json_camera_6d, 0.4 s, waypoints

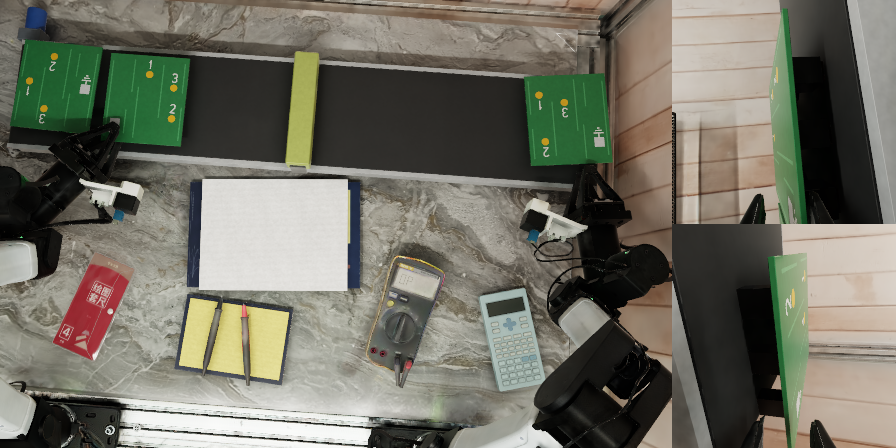R 400 -75 917, -4 -95 31, 6 -31 -95, 26. L -360 -147 931, 62 -74 26, -10 25 96, 23. Camera 981, -1 -11 -99
{"right": {"position": [0.400, -0.075, 0.917], "rotation": [-0.997, 0.021, -0.069, 0.059, -0.307, -0.950], "gripper": 0.026}, "left": {"position": [-0.360, -0.147, 0.931], "rotation": [0.777, 0.624, -0.081, -0.099, 0.249, 0.963], "gripper": 0.023}}

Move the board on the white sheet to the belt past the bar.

{"right": {"position": [0.398, -0.107, 0.925], "rotation": [-1.000, 0.024, -0.010, 0.002, -0.303, -0.953], "gripper": 0.027}, "left": {"position": [-0.373, -0.128, 0.931], "rotation": [0.780, 0.618, -0.099, -0.092, 0.270, 0.959], "gripper": 0.028}}
